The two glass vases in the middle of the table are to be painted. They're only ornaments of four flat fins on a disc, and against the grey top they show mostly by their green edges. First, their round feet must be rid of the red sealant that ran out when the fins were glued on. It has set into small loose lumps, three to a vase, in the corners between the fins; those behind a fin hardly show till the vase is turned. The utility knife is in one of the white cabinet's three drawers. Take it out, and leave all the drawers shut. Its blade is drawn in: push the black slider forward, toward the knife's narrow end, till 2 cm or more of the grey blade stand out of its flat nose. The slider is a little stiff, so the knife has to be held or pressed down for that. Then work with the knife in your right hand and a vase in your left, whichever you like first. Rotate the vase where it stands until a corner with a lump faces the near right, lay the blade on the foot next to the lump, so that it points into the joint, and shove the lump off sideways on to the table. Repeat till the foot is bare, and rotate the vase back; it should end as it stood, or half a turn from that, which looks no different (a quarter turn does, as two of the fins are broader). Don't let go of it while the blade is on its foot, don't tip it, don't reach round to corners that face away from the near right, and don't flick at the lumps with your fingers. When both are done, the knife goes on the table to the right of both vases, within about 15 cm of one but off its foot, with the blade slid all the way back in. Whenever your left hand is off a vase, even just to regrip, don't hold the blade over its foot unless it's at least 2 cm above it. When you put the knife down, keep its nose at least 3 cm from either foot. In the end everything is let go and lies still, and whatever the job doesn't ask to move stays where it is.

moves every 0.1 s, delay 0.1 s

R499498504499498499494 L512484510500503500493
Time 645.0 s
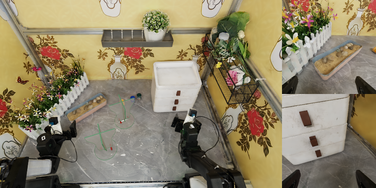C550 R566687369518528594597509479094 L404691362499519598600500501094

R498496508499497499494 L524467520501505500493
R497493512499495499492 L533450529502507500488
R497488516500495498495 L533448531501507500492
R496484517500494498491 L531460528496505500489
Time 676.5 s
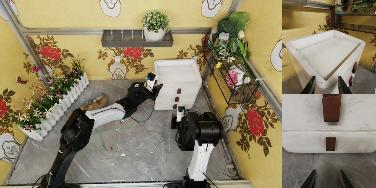C550 R560713390493536593600500507040 L531660405570506572572502430035

R501498522 L498547497488500511500
R501500520 L498547497488500511500
R501503516 L498547497488500511500
R500505514 L498547497488500511500
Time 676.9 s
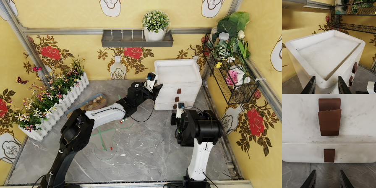C550 R561712396493534594600499507040 L531660405570506572572502430035

R500504509 L498547497488500511500
R500504509 L498547497488500511500
R500503509 L498547497488500511500
R501502512 L498547497488500511500
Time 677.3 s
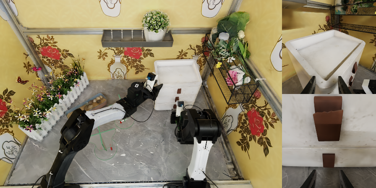C550 R561713398493535593600500507040 L531660405570506572572502430035

R500501512 L498547497488500511500
R500501509 L498547497488500511500
R500502506 L498547497488500511500
R500503504 L498547497488500511500
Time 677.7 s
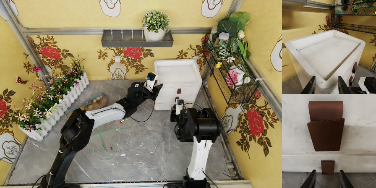C550 R561713401493535594600500507040 L531660405570506572572502430035

R500502503 L498547497488500511500
R500501504 L498547497488500511500
R500500504 L498547497488500511500
R500500503 L498547496488500511500
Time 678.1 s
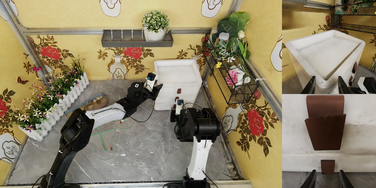C550 R561713401493536593600500507040 L531660405570506572572502430035

L498547497488500511500
L498547497488500511500
L498547497488500511500
L498547497488500511500
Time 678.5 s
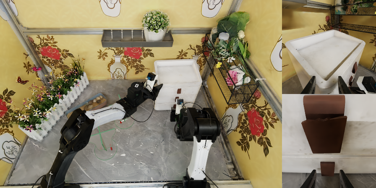C550 R561714402493536593600500507040 L531660405570506572572502430035

R500499501501501500460 L498547496488500511500
R500499501501500500460 L498547497488500511500
R500499501501501500482 L498547497488500511500
R500499500501500500482 L498547497488500511500
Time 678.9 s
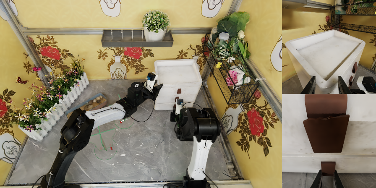C550 R561714402493536593600500508020 L531660405570506572572502430035

R500499500501500500482 L498547497488500511500
L498547497488500511500
L498547497488500511500
L498547497488500511500
L498547497488500511500
L498547497488500511500
L498547497488500511500
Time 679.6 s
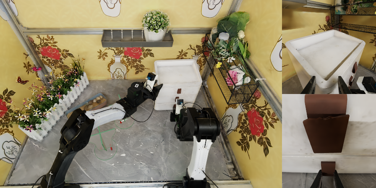C550 R561714402493536593600500508020 L531660405570506572572502430035

L498547497488500511500
L498547497488500511500
R500499494 L498547497488500511500
R500500488 L498547497488500511500
R501500477497500500490 L498547497488500511500
R501499468494500500490 L498547497488500511500
R502500461490500500490 L498547497488500511500
R502500458488500500490 L498547497488500511500
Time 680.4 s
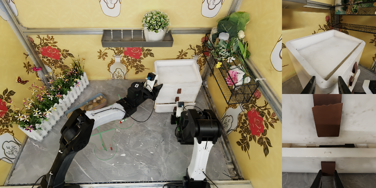C550 R561714395493538592600500507020 L531660405570506572572502430035

R503500457488500500490 L498547497488500511500
R503500456488500499490 L498547496488500511500
R503500459489500499490 L498547497488500511500
R503500464490500500490 L498547497488500511500
